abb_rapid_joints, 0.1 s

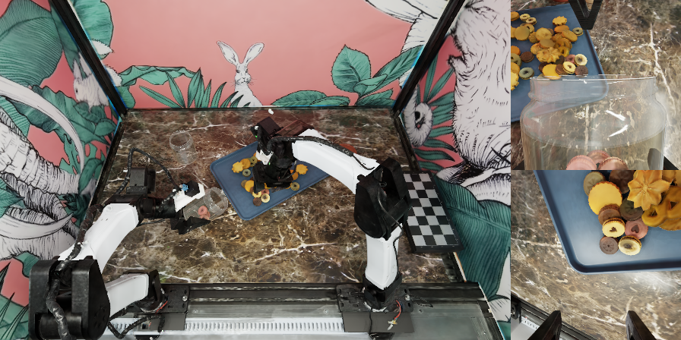R joints 40 112 97 -66 -17 26, 287 -9 125, -8 31 -95, 23 -92 -32, 53. L joints 1 66 34 -33 52 62, 223 172 123, 24 -80 -56, -96 -28 0, 82. Camera -139 8 871, 55 1 -83, 0 -100 -2
T_ROB_R: MoveAbsJ [39.6,112.5,96.7,-65.6,-16.6,26.1], vmax, fine, tool0;
T_ROB_R: g_MoveTo 52.6;
T_ROB_L: MoveAbsJ [1.3,66.4,33.7,-33.5,52.2,61.5], vmax, fine, tool0;
T_ROB_L: g_MoveTo 82.3;

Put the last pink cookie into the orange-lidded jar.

T_ROB_R: MoveAbsJ [41.1,118.1,100.6,-67.1,-7.3,31.9], vmax, fine, tool0;
T_ROB_R: g_MoveTo 53.0;
T_ROB_L: MoveAbsJ [2.0,66.1,34.6,-37.3,54.5,64.1], vmax, fine, tool0;
T_ROB_L: g_MoveTo 41.3;
